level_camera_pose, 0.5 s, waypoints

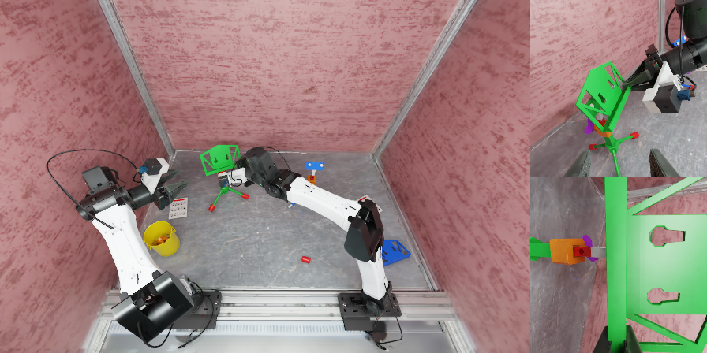R -86 587 533, -59 41 70, -17 -91 38, 11. L -241 500 394, 67 21 71, 68 19 -71, 46. Camera 863, 2 78 63, 100 -3 0
R479647383441541570483409538011 L440625348567521571568519429046

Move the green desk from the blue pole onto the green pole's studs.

R477648384440541569483410539000 L440625348568522570568519429047
